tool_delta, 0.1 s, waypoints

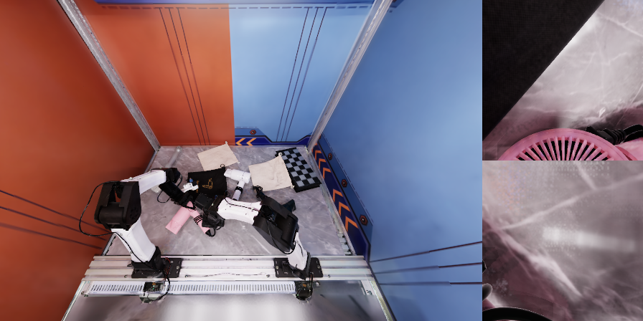R -158 774 230, -31 95 -3, 95 31 2, 0. L -282 760 321, 48 83 -26, 73 -55 -40, 66. Camera 793, 0 76 65, 100 1 0

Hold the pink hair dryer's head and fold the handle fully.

R494487497501507502500 L492491494497517473459
